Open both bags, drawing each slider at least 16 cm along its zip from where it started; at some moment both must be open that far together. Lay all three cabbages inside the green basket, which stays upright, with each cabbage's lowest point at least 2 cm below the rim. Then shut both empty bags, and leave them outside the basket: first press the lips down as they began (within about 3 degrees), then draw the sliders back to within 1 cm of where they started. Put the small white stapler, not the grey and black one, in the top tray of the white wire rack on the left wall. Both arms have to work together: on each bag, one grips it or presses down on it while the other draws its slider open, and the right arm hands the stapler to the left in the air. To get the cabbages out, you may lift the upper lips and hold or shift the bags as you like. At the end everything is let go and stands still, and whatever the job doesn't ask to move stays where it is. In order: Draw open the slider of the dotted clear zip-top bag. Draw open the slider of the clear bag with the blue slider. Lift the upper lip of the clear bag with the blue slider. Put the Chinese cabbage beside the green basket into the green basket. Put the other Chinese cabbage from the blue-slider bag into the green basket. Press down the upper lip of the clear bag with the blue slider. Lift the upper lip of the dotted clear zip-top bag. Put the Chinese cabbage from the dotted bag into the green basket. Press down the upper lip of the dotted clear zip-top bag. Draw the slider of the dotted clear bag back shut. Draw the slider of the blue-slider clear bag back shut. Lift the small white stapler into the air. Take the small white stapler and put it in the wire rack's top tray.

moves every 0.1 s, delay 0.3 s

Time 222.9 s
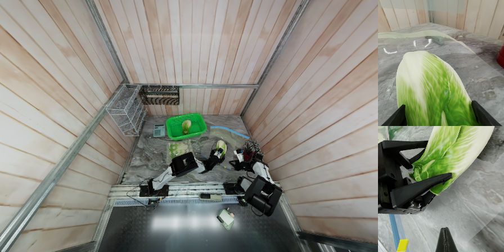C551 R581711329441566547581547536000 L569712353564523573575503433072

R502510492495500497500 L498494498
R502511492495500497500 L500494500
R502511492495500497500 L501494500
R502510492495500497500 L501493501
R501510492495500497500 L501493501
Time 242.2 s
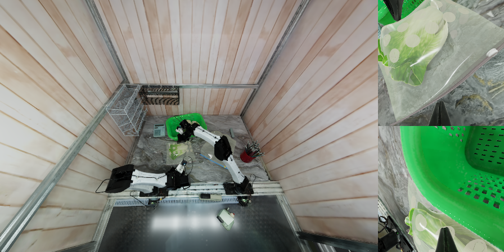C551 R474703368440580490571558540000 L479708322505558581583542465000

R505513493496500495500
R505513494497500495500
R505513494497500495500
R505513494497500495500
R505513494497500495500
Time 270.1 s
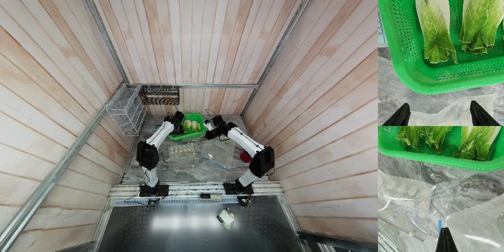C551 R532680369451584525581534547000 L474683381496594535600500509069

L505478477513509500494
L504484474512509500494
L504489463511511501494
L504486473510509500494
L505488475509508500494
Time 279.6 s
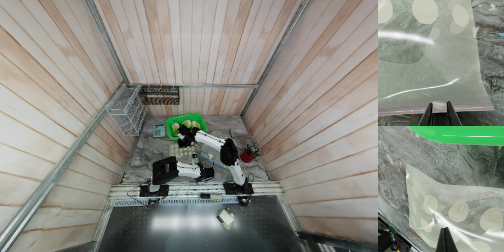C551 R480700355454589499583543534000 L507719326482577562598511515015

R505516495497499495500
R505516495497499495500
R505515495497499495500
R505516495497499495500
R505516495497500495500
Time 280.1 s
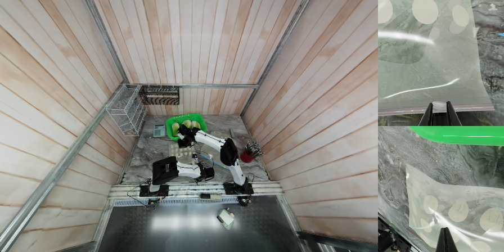C551 R480700355454589499583543534000 L507719326482577562598511515015

R505516495497500495500
R505516495497499495500
R505516495497499495500
R505516495497499495500
R505516495497499495500
R505516495497499495500
R505516495497499495500
R505516495497499495500
R505516495497499495500 L493499499
R505516495497499495500 L486499497
R505516495497499495500 L471498495
R505516495497499495500 L460497493
R505516495497499495500 L467497494
R505516495497500495500 L466498495
R506516496497500495500 L464497495
R506516496497500495500 L469498496
R506516496497500495500 L466497495
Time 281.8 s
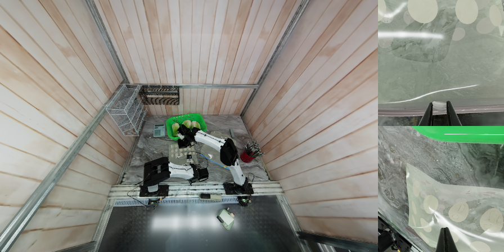C551 R480700355454589499583543534000 L496718324483577562598511514015

R506516497498500495500 L464497495
R506516497498500495500 L468498495
R507516497498500495500 L465497495
R507516498498500495500 L465497495
R507516498498500495500 L468497495
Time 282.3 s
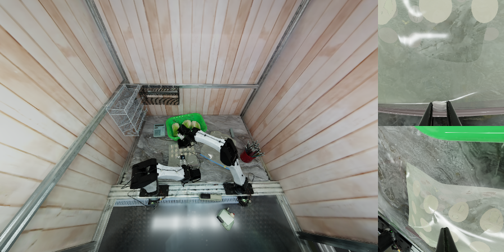C551 R480700354454589498583543535000 L482717322483577562599511514015

R507516498498500495500 L470497495
R508516499498501495500 L473498496
R508516499498501495500 L473498497
R508516500498501495500 L476498497
R508516500498501495500 L483498498
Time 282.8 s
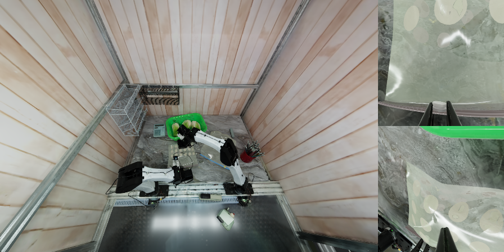C551 R480700354454589498583544535000 L472716320484577562599510514015

R508516500498501495500 L486499498
R508516500498501495500 L488499499
R508516500498501495500 L487499499
R508516500498501495500 L487499499
R508516500498501495500 L488499499
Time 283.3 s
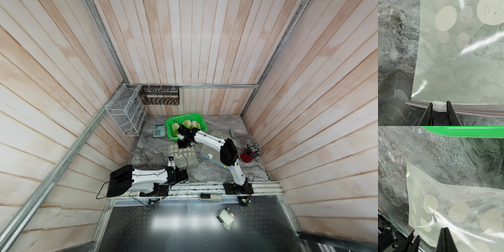C551 R480700354454589497583544535000 L465715319483577561598510514015

R508516500498501495500 L488499499
R508516500498501495500 L491499499
R508516500499501495500 L494499500
R508516501499501494500 L495500500
R509516501499501494500 L495500500
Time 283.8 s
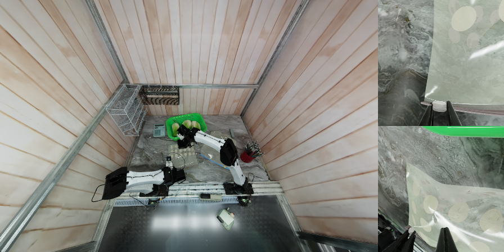C551 R479700354454589497583544535000 L461715319484577561599509514015

R509516501499501494500 L496500500
R509516501499501494500 L496500500
R509516501499501494500 L496500500
R509516501499501494500 L496500500
R509516501499501494500 L496500500
R509516501499501494500 L496500500
R509516501499501494500 L496500500
R509516501499501494500 L496500500
R509516501499501494500 L497500501
R509515502499501494500 L497500501
R509515502499501494500 L498499501
R510515502499501494500 L498499501
R510515502499501494500 L498499501
R509515502499501494500 L498499501
R510515502499501494500 L498499501
R510515502499501494500 L498499501
R510515502499501494500 L498499501
R510516502499501494500
R510515502499501494500
R510515502499501494500 L499500500501500501514
R510515502499501494500 L499500500501500501513
R510515501499501494500 L502501500500500499508
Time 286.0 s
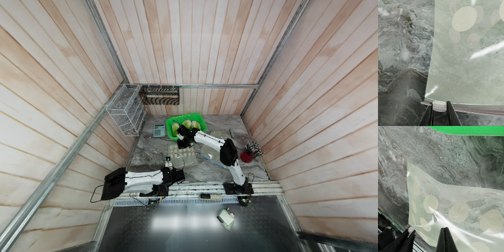C551 R479700353454589497582544535000 L461715319484577562599509514015

R510515501499501494500 L507502499499500496500
R510515501498501494500 L507502499499500496500
R510515501498501494500 L507502499499500496500
R508492501499501494500 L508488498499500496500
R505469500499501494500 L508474497499500496500
R513457502498503495500 L511461496498501497500
R519445504499504500500 L514457495498501497500
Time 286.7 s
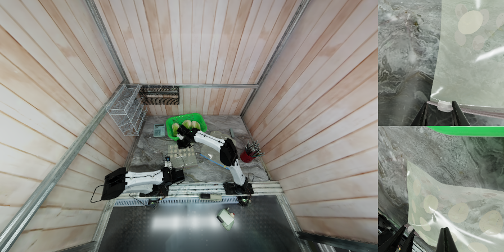C551 R479700353454589497583544535000 L458714319480575563598513515027

R527447508500506506500 L523469493498504497500
R531451515502508511500 L529482493497506497500
R535452521504509514500 L535491493497508497500
R518447519507507517500 L530494495497506496500
R510445520509506520500 L538496495497507494500
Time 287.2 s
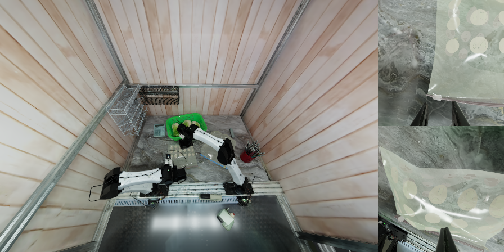C551 R491699352471595489591531527000 L464700319484575564599510513027

R510448520509505520500 L546496495496508491500
R518452520508506520500 L557496495496510491500
R510452521510504519500 L548497495496509491500
R512452524511505519500 L549498494495510491500
R512452523511504519500 L552499493495511491500
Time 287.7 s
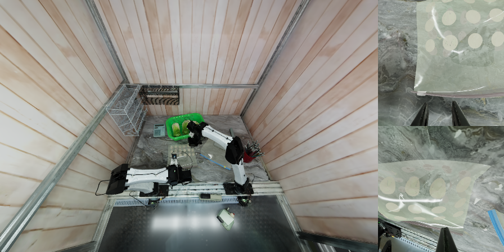C551 R507698355471595487594531514000 L475699318487575565599513506027

R519454522510505519500 L560498492494512491500
R511454521511503519500 L551499491494511491500
R514454523512504518500 L551499491494511491500
R515455523512504518500 L553499490494512491500
R521457523512504517500 L561499490493513491500
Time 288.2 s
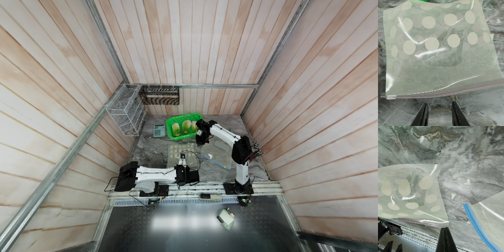C551 R521696359467594487594533502000 L489699318495575566599510496027

R514457521513503516500 L552498490493511491500
R515458519513503515500 L553498490493512491500
R516460515513503515500 L555498489494513491500
R521462514512503515500 L563498488494514491500
R514462515513503514500 L553498488494512491500
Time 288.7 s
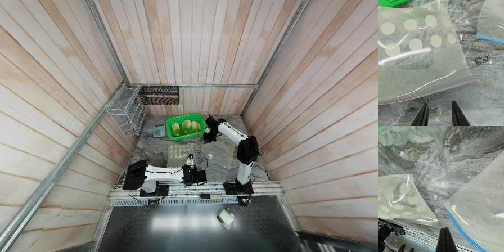C551 R533696363463592489593536494000 L501699318502576565599507488027

R513464511515500513500 L554497488493513491505
R512468504515498513500 L556496488493513491505
R516471499516497512500 L565496488493515491500
R510468507517498512500 L554497488494513491500
R510470508518498512500 L554496488494513491500
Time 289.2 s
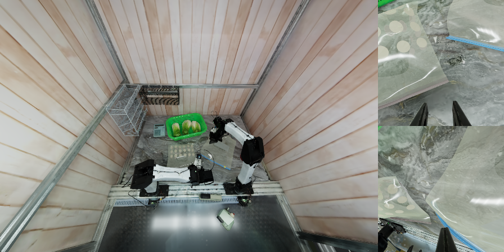C551 R544696361460591488591538487000 L516699317511577563597504477032

R510473506518497512500 L556495487494514491500
R515477500517497511500 L566494487494515490500
R510474507518498511500 L555495487494513491500
R506476510519498510500 L554496486494514491500
R505481511519497510500 L557495486494515491500
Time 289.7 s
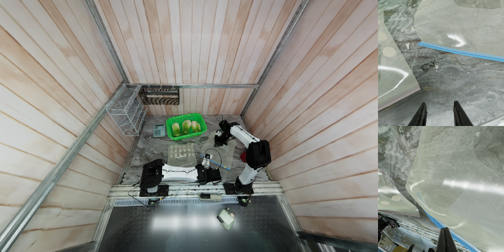C551 R553698355459590487591540486000 L529699317519577561595502468032

R507486508518497510500 L566494485494516490500
R504483513519498510500 L556494486494514490500
R498486519520498509500 L555495487494515490500
R492490523520498509500 L555495488495515491500
R491493524520499509500 L560495488495516490500
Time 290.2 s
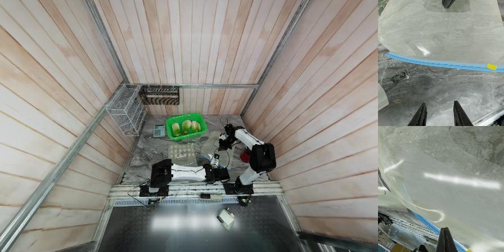C551 R561702349458589485590541486000 L545699317527577557591498459032

R492492525519499508500 L553495488495514490500
R495493526519499506500 L543499491495512491500
R497493527518499504500 L538500495495509492500
R499494527518499504500 L536502498495508492500
R500495527518500503500 L533502500496506492500
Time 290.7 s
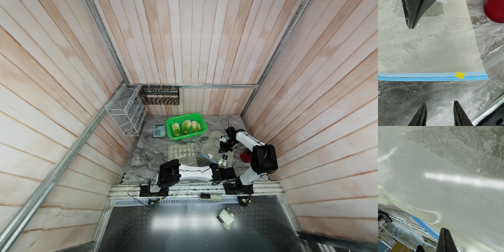C551 R561705347453587486588545487000 L557700315535578553586496450032

R501496526518500502500 L529500500496506492500
R501497526517499501500 L529498499496506491500
R502498526517499500500 L530496498496506491500
R502499526516499500500 L530496499496506491500
R502500525516500500500 L530497499496506491500
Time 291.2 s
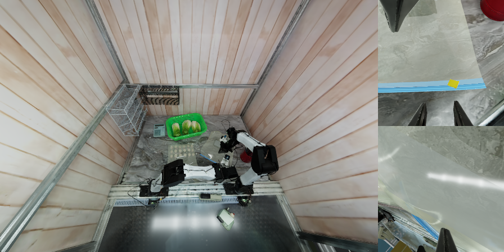C551 R561705347450586488586549487000 L562704317535578551585496448032

R502500525516500499500 L527497497496506491500
R502500526516499499500 L525495496496505491500
R503500526515499498500 L524493495496505491500
R503499526515499498500 L524493494496505492500
R503499526515499498500 L524493494496505492500
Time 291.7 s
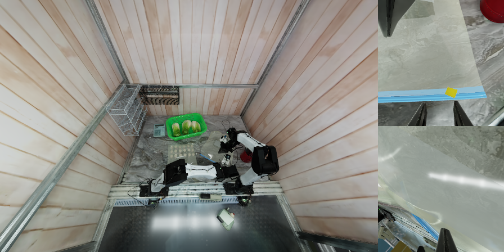C551 R561705347449585489586550487000 L564706318536578551585496447032

R503499526515500498500 L523494494496505492500
R503499526515500498500 L518495494496505493500
R502499526515500498500 L513496496497504495500
R502499526515500498500 L509497497498503496500
R503499526515500498500 L505498499
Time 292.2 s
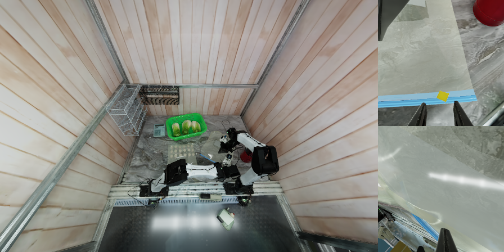C551 R561705347449585489586550488000 L567705318539578549584492446032

R503500526515500498500
R503499526515500498500
R503499526515500498500 L498501501
R503499526515500498500 L497501501
R503499526515500498500 L497501501
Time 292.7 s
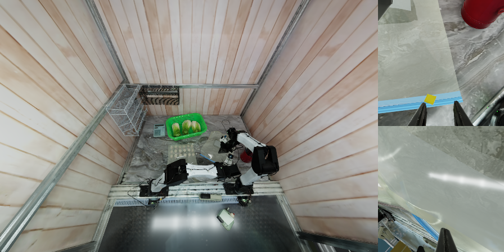C551 R561705347449585489586550488000 L570704317545577546581486444032

R503499526515500498500 L497501500
R502499526515500498500 L498501500
R503499526515500498500 L498501500
R503499526515500498500 L498501500
R503499526515500498500 L498501500
R500500500500500500500 L500500500
hold
R500500502
R501499506504500499500
R501499506504500499500
R501495507510499498500
R501491508516498496500
R501487510521497495500
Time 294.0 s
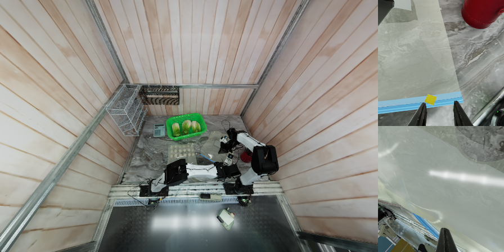C551 R561705346448584487585550486000 L570704317544577546581487444032

R502482514526497494500
R501478527526498496500 L499502502
R500474537526499498500 L496504503
R497473547523499501500 L494506505
R496471553521500503500 L493507506
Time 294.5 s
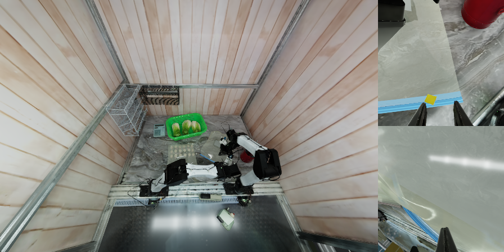C551 R561706342454588490589545493000 L570703317544577546582487444032

R494472552520500504500 L493505506
R494474542519499505500 L496501504
R494474532518499505500 L499497502
R494480530518499505500 L500496501
R494484530518499505500 L500495501
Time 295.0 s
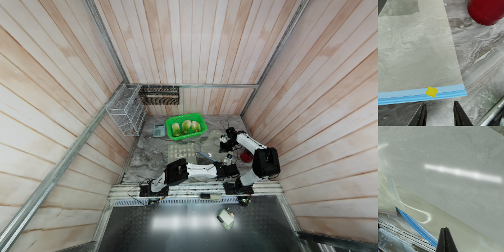C551 R562706349459591494591541496000 L568707318542578546582489444032

R494487529517499505500 L499495501
R496489527517499505500 L499495501
R497491526517499505500 L499494501
R498492526516499505500 L501492501
R499494525517499504500 L501491500
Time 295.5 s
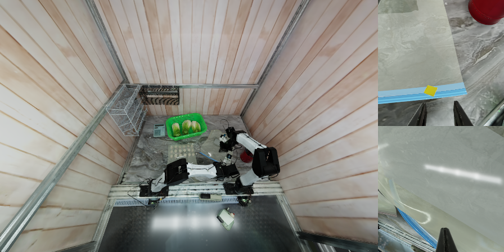C551 R562706349459591495591541497000 L568707318542578546582489444032

R501497524516499502500 L501492499
R502498524516499502500 L501495499
R502498524515499501500
R502498524515500500500 L500503499
R502498524515500499500 L500503499
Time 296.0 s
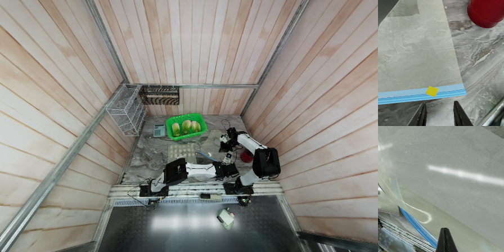C551 R562706349454589496589546497000 L568705319544577547582487444032

R502498524515500499500 L500503499
R502497524514500499500 L500503499
R502497524514500499500 L500503499
R502497524514500499500 L500503499
R502497524514500499500 L499503499
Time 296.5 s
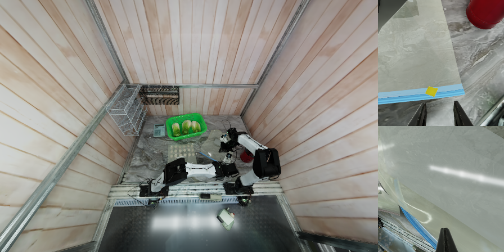C551 R562706349453588497588547497000 L568705319544577546582487444032

R502498524514500499500 L499503499
R502498524514500499500 L499502500
R502497524514500499500 L499502500
R502497524514500499500 L500502500
R502498524514500499500 L500502500
R500500500500500500500 L500500500
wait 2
R501499505503500499500
R502498508505500498500
R502498508505500498500
R502498508505500498500
R502498508506500498500 L502499500
R502498508506500498500 L502499500
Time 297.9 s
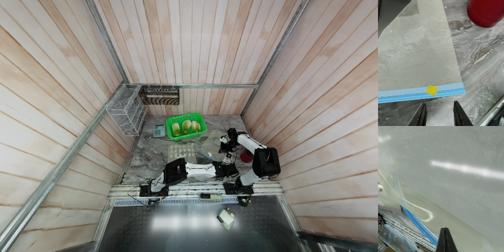C551 R562706347452587494588548495000 L568705319544577546582487444032

R502498508506500498500
R502498508506500498500
R502498508506500498500
R502498508506500498500
R502484507507500495500
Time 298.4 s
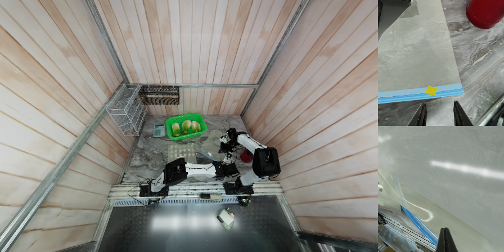C551 R562706347452587494588548495000 L568705319544577546582487444032

R502470506507500492500
R503458507509500489500
R502445514512501491500
R502444533516501493500
R502447545517501493500
R501460540515501496500
R501470542513500496500
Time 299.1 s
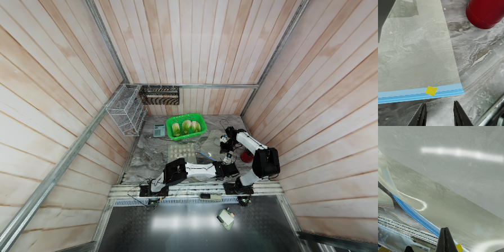C551 R564701346465593488594535496000 L568705319544577546582487444032

R502473545512500496500
R500471549514500497500
R500469555516500497500 L500500504
R501468554516500497500 L500501507
R501468552516499497500 L500502508
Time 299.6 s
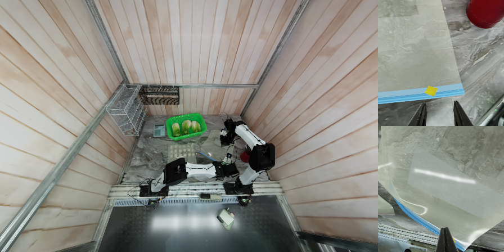C551 R566694357477597491597523498000 L568705319544577546582487444032

R502473550516499498500 L500502512
R503477546514499498500 L500502514
R503486541514499501500 L501501512
R503492536514499502500 L502499508
R501490527514499504500 L502499503
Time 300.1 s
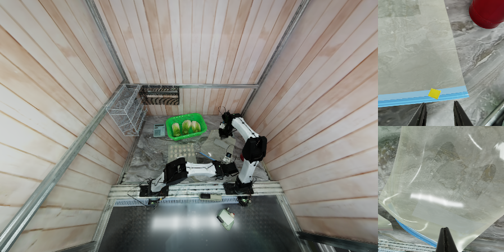C551 R568692374486599494599514499000 L568706321543578546582488444032

R499490526515500505500 L503498502
R497491524515500505500 L502498502
R496492524514500505500 L502498502
R496487525515499505500 L502499502
R496485525515499505500 L501499502
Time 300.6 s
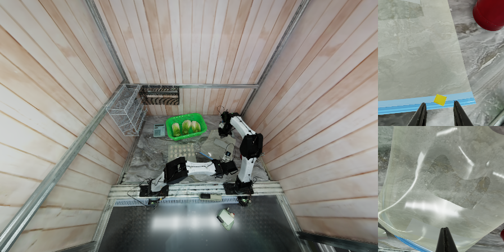C551 R570698377489599493599511500000 L568706322543578546582488444032

R497486523515500505500
R497486522515500505500
R498489520514500505500
R499492519513500505500
R499493519513500505500
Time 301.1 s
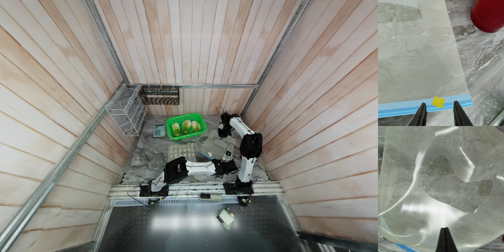C551 R570700377489599494599511501000 L568706323544577546582487444032

R499492519512500504500
R499492519511500504500
R499492519511500503500
R499492519510500503500
R499492518510500503500
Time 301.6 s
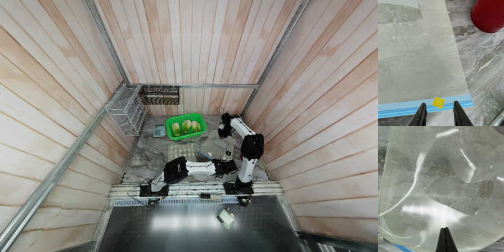C551 R570700377487599497599513501000 L569706323544577546582487444032

R499492518510500503500
R499492519510500503500
R499492519510500503500
R499492519510500503500
R499492519511500503500
R499492519511500503500
R499492519511500503500
R499492518510500503500
R500495517510500503500 L500505499
R501497516510500503500 L500508499
R501499515510500503500 L500511499
R501499516510500503500 L500511499
R501501515509500503500 L500513499
R502502515509500502500 L500513499
R502504513508501502500 L500514499
R503505513507501502500 L500512499
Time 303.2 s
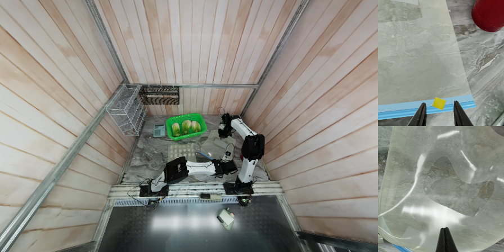C551 R570700377486599499599514502000 L568707323544577546582487444032

R502505514507501502500 L500509499500500500495
R502505514506500501500 L501506499500500500495
R503505513506500501500 L501504499500500500494
R503505513506500501500 L500504499500500500494
R503505513506500501500 L500504499500500500494
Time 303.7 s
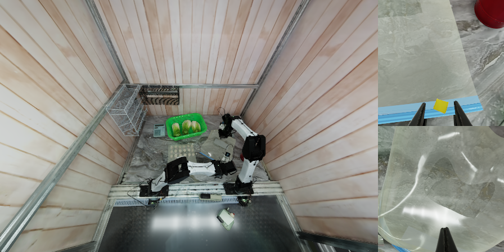C551 R570700377485599501599515502000 L568710323544577546582487444029

R503505512505500500500 L500504499500500500494
R503505512505501500500 L500504499500500500494
R503505512505501500500 L500502499500500500494
R503504513505501500500 L500501499500500500494
R503504513505501500500 L499501499500499500494
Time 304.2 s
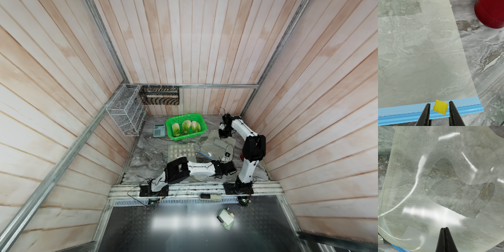C551 R570700377484599501599516502000 L569711323544577546582487444019

R503504513506501500500 L499501499500499500495
R503504514506501500500 L499501500500500500495
R503505514506501500500 L499501500500500501507
R503505513505501500500
R503505513505501500500
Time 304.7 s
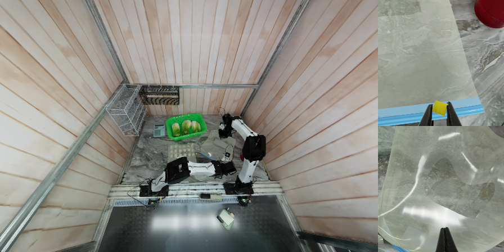C551 R570700377484599501599516502000 L569711323545577546582486444015

R503505513505501500500
R503505513506501500500
R503505514506501500500
R503505513506501500500
R503505513505501500500
R503505512505501500500
R503504512505501500500
R503505513505501500500
R503505513505501500500
R502504514506501500500
R502504514506501500500 L495502503
R503505514506501500500 L491503506
R503505513505501500500 L484505510
R503505513505501500500 L477506514
R503504513505501500500 L471507518
R502504513506500500500 L471507518
R503505514506501500500 L472507517
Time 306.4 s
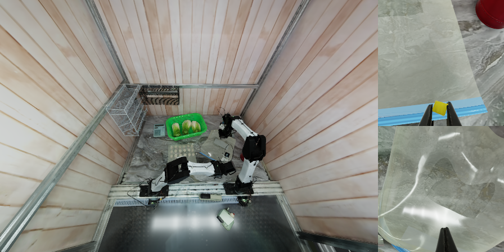C551 R570700377484599501599516502000 L566711324545576547582486444015

R503505513505501500500 L471507521499498504500
R503504513505501500500 L469509523499497505500
R503504512505501500500 L466510524500496505500
R504504512505501500500 L466510525500496506500
R504504511505501500500 L468510524500495507500
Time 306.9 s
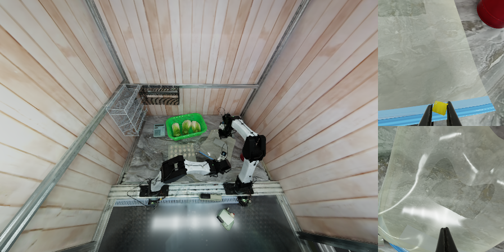C551 R570700377484599502599516502000 L564711325550574544579482441015

R504504510504501499500 L469510524500494507500
R504504509504501499500 L467511525500494507500
R505504509504501499500 L466511526501494507500
R505504509504501499500 L465512526501493507500
R505504508503501499500 L467512525501493508500
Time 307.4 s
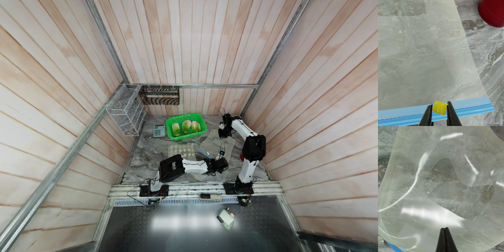C551 R569700378483599503599517502000 L561711326552574542577481439015

R505504508503501499500 L469511524501493508500
R505504508503501499500 L470511523501493508500
R505504508503501499500 L470511523501493508500
R505504508503501499500 L471511522501493508500
R505504508503501499500 L472511522501493508500
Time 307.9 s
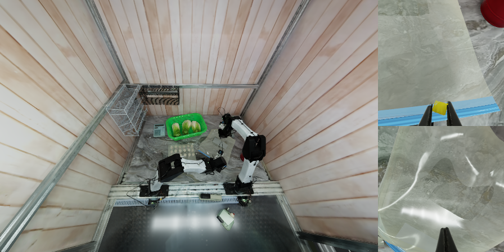C551 R569700378483599504599517502000 L560712328553574542577480439015

R505504508503501499500 L473510521501493508500
R505504508503501499500 L473510520501493508500
R505504508503501499500 L474510520501493507500
R505504508503501499500 L475510519501494507500
R505504508503501499500 L476510519502494507500
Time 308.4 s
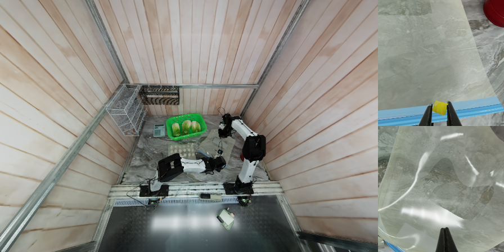C551 R569700378483599504599517502000 L559712328552575542577480440015

R505504508503501499500 L477509518502494506500
R505504508503501499500 L479509517502494506500
R505504508503501499500 L479509516502494506500
R505504508503501499500 L480509515502495505500
R505504508503501499500 L480508515501495505500
